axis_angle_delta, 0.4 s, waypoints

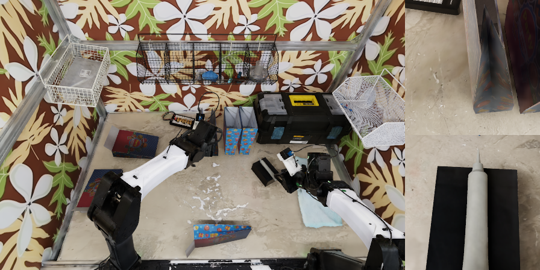R 313 -240 104, 60 36 -72, 51 -86 -1, 37. L 419 80 170, 71 -1 -71, -10 -99 -9, 78. Camera -107 68 878, 62 -1 -78, -1 -100 0

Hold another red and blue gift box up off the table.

right position: 0.0 0.0 0.0; gripper: 3.6
left position: -7.2 -2.3 3.5; rotation: 0.25 0.31 -0.92 21.1; gripper: 7.8
